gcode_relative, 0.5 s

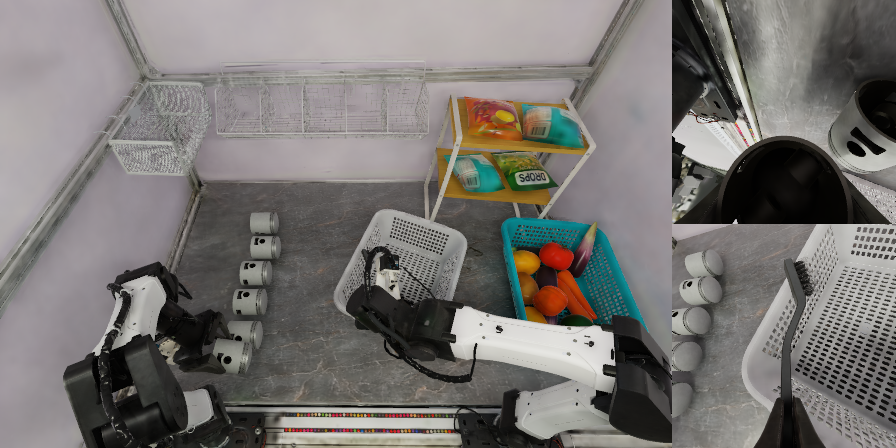R 225 -20 168, 69 23 -68, 5 -96 -27, 8. L 129 296 107, -16 -49 -86, 98 2 -19, 65. Camera -120 39 852, 63 2 -78, 1 -100 -2

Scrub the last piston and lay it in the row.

T1 G91 G1 X-1.0 Y0.2 Z-1.1 A0.4 B0.5 C-0.1 S0.0
T2 G91 G1 X-0.3 Y0.2 Z0.2 A0.1 B-0.4 C-0.4 S50.3
